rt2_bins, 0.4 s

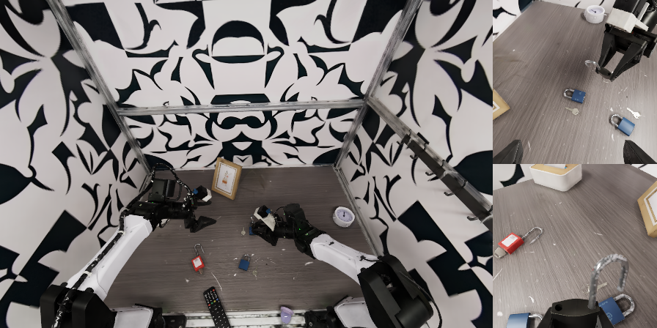R 292 -52 145, 32 83 -46, 91 -41 -10, 31. L 311 120 246, 25 -80 -54, -95 -30 2, 83. Camera -62 -17 877, 70 0 -72, -2 -100 -2

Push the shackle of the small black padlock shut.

0 131 141 138 157 117 157 255 131 113 132 115 125 108 31
